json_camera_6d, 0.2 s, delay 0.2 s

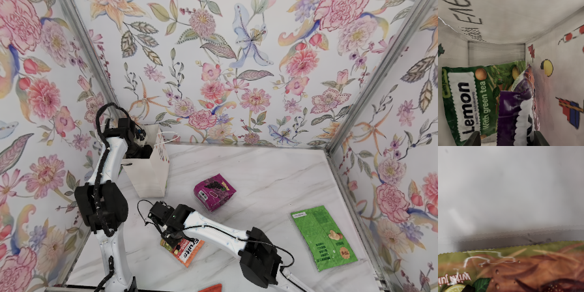R -169 351 779, -21 55 81, 61 -57 54, 51. L -320 66 884, 16 40 90, 98 -15 -10, 46. Camera 834, 0 -69 -72
{"right": {"position": [-0.169, 0.351, 0.779], "rotation": [-0.763, -0.609, 0.216, 0.613, -0.575, 0.543], "gripper": 0.051}, "left": {"position": [-0.320, 0.066, 0.884], "rotation": [-0.095, -0.903, 0.420, 0.983, -0.151, -0.102], "gripper": 0.046}}

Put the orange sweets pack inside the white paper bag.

{"right": {"position": [-0.168, 0.325, 0.751], "rotation": [-0.757, -0.623, 0.197, 0.613, -0.572, 0.546], "gripper": 0.049}, "left": {"position": [-0.318, 0.018, 0.846], "rotation": [-0.114, -0.945, 0.305, 0.982, -0.154, -0.110], "gripper": 0.046}}
